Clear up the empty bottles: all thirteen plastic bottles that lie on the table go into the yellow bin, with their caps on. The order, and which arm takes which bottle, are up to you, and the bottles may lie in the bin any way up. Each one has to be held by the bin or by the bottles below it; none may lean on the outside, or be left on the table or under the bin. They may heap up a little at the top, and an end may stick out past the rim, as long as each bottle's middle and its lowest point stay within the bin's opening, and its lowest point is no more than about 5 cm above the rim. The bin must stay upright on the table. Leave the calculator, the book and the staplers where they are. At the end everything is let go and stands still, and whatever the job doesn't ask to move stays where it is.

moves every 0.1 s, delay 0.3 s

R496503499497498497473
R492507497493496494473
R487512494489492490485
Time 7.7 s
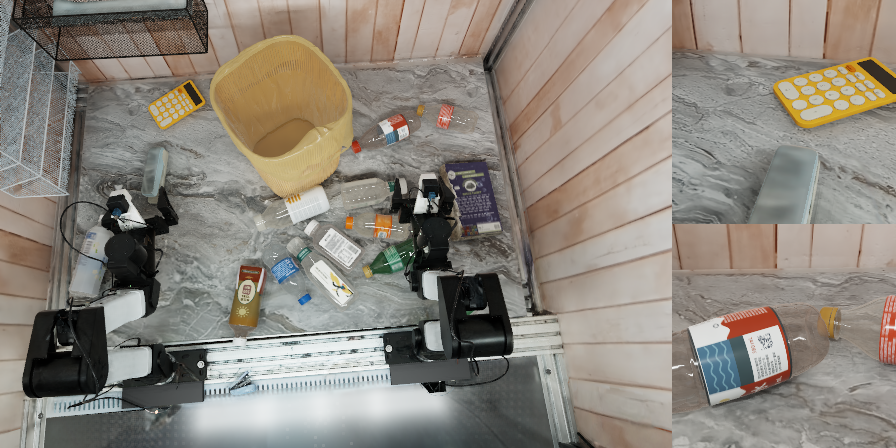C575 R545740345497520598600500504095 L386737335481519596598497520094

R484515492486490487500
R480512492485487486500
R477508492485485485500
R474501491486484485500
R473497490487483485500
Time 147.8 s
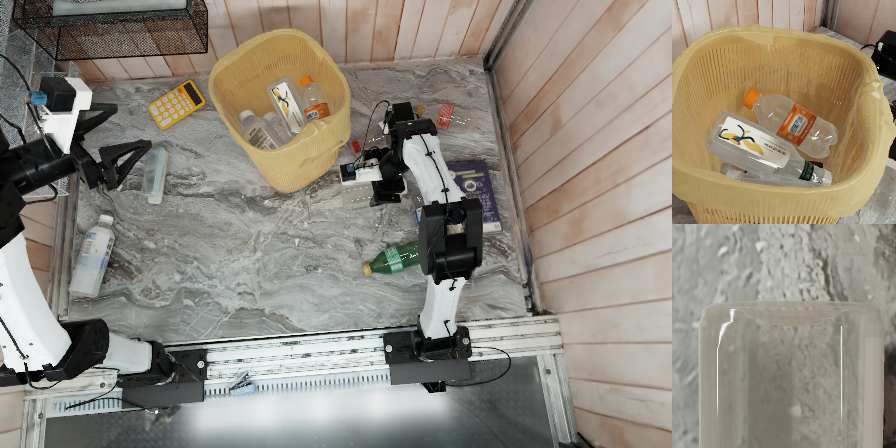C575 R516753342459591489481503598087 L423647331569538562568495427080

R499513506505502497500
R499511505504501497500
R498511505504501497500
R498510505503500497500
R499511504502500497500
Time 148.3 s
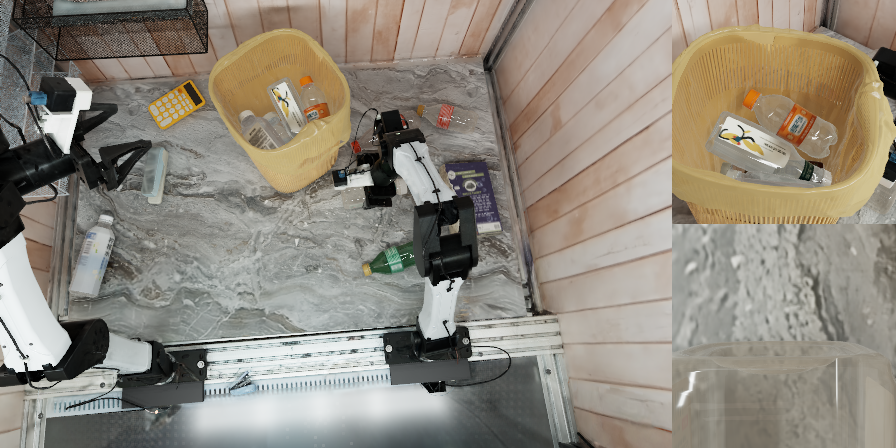C575 R513759343461592493482500598087 L423647331569538562568495427080

R499511503502500497500
R500513502501500497500
R500514500500500496500
R500512501501500497500
R500509502501501497460
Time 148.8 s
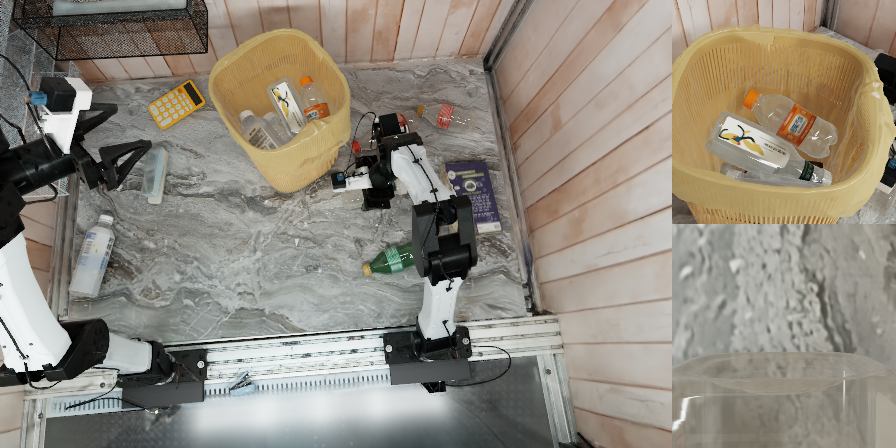C575 R512761342461592493482500598087 L423647331569538562568495427080

R500507503502501497460
R500505505502501497466
R500505505502500497479
R500505505502500497479
R500505505502500497479
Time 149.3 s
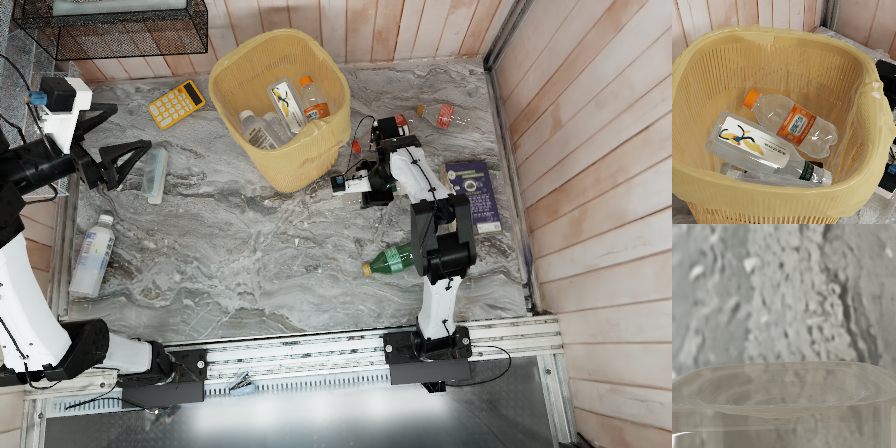C575 R512764341462592492482501598056 L423647331569538562568495427080

R500504505
R501504504
R501504504
R501504504
R501504504
R501504504
R501504504
R501504504
R505486500500500498490
R509469496498499497490
R511451494499498499490
R512435491501497502490
R509426489506498505490
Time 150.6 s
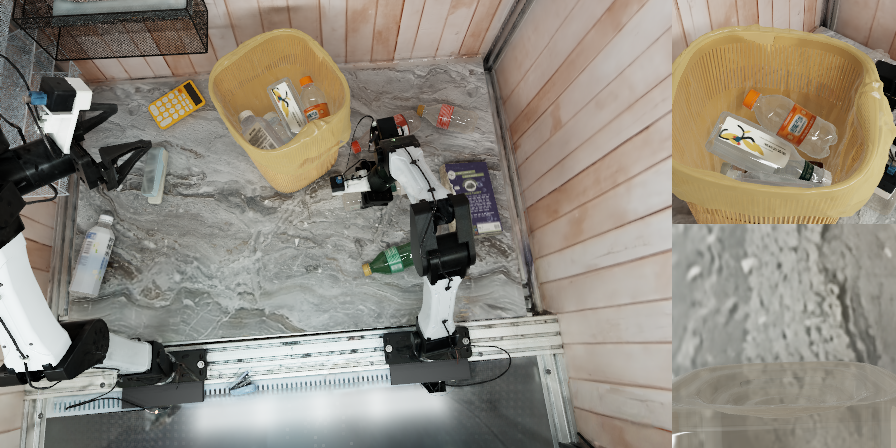C575 R512763341463593492482502598056 L423647331569538562568495427080

R507420489509499507490
R501419490511500509490
R496421491512501510490
R493424490512502511490
R492424490513503511490
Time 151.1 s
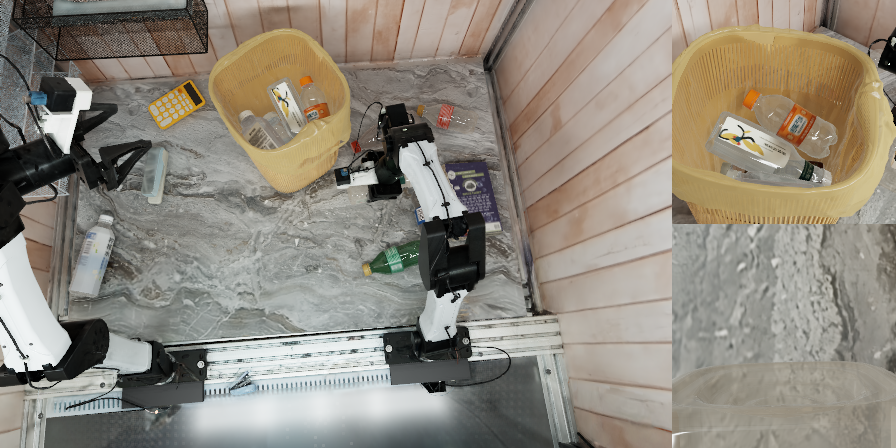C575 R515744340462593495482497598056 L423647331569538562568495427080

R491423491514504512490
R489422493515505512490
R488422494515506512490
R486422496516506513490
R483423498516506513490
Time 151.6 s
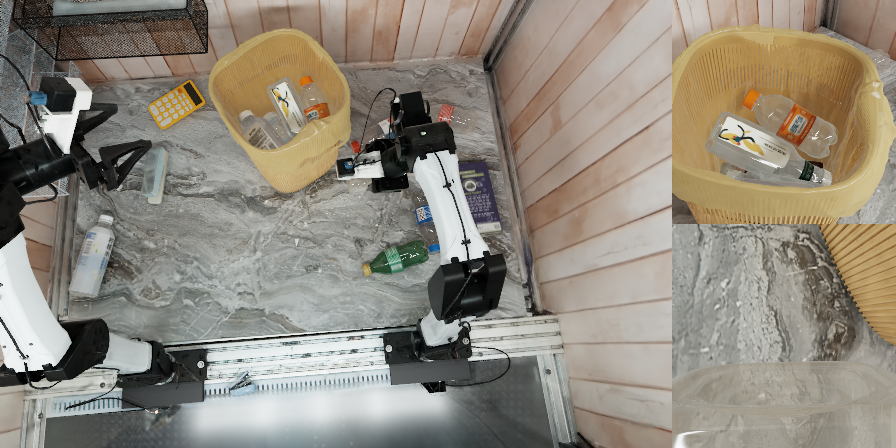C575 R513717339453587514486478597056 L423647331569538562568495427080

R481424500517507514490
R479424504517508514490
R478424507518508514490
R477422512519509515490
R477423516520510515490
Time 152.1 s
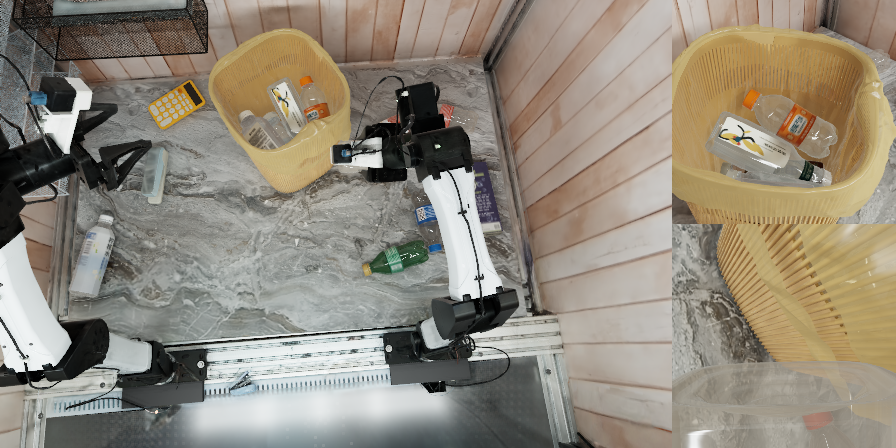C575 R508696340447579530496462592056 L423647331569538562568495427080

R476428520519510514490
R474432524519510514490
R472443528517510514490
R472450529515509513490
R472458531514509513490
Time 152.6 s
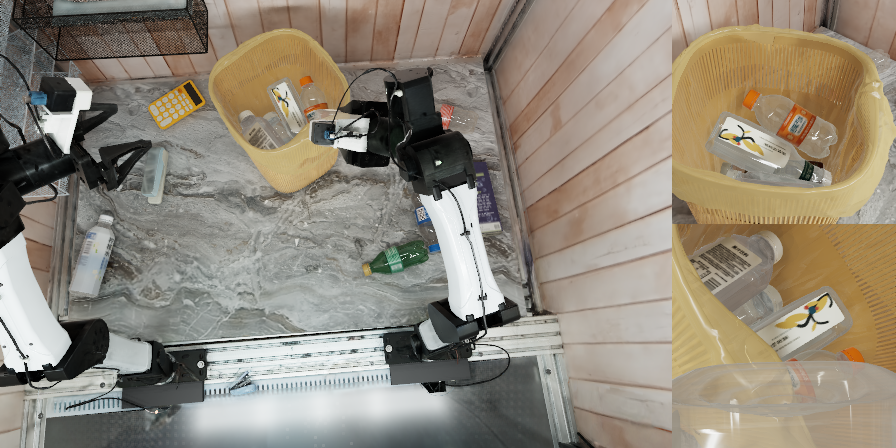C575 R498672343439562549510445583056 L423647331569538562568495427080

R471461533514508513490
R472469533512508513490
R471472534511508513490
R471476534510509513490
R472478534509509513490
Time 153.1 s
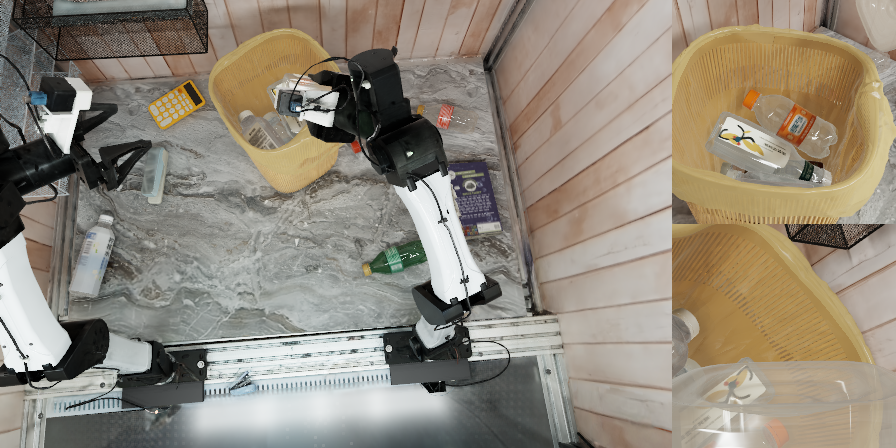C575 R484663353436550559522439576056 L423647331569538562568495427080

R474482533508509513490
R475484532507509514490
R478490530504510514490
R479493528502511514490
R483498526499512513490
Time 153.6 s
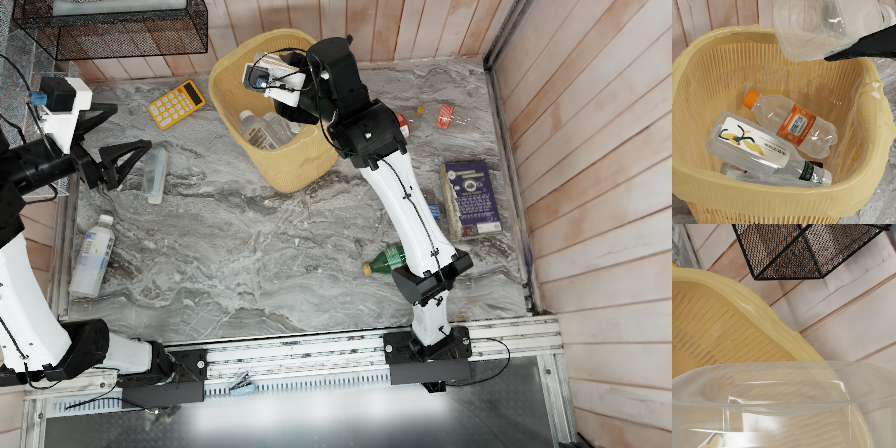C575 R471667365437545564533441574056 L423647331569538562568495427080

R487502524496512513490
R493506521493513513490
R496510519491514513490
R498513517490516512490
R498517516489516512490
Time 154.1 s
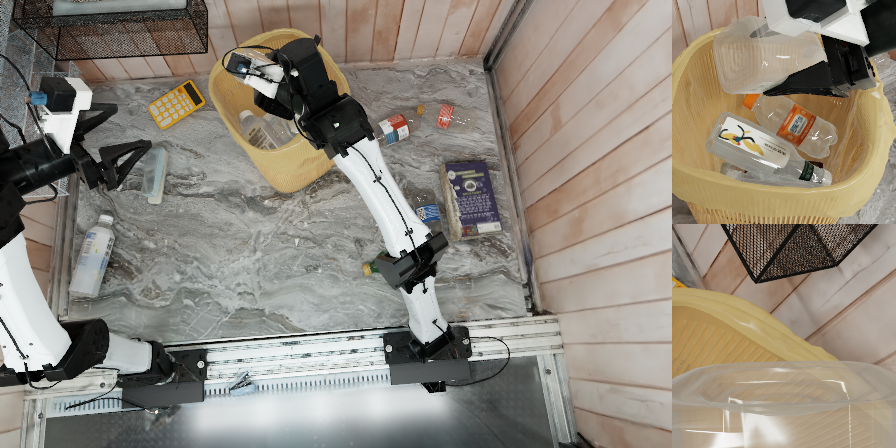C575 R462679373441547565545452575056 L423647331569538562568495427080

R499522515488517511490
R501526514486517510490
R504531513485517509490
R504532512485517508490
R504517509491513507490
